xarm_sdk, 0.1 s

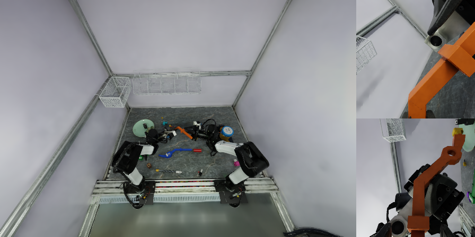R 316 -15 213, 30 96 0, -16 5 -99, 43. L 352 55 192, 51 -86 4, -60 -39 -69, 13. Camera -108 38 889, 62 0 -78, -2 -100 -1
right.set_servo_cartesian([315.8, -14.7, 213.2, -89.9, 9.7, -17.2])
right.set_gripper_position(390)
left.set_servo_cartesian([352.5, 54.6, 192.4, -86.5, -46.0, -151.7])
left.set_gripper_position(114)

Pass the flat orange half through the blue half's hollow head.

right.set_servo_cartesian([322.6, -7.4, 209.0, -89.5, 10.2, -18.1])
right.set_gripper_position(399)
left.set_servo_cartesian([353.0, 54.9, 191.8, -86.6, -46.1, -151.3])
left.set_gripper_position(0)
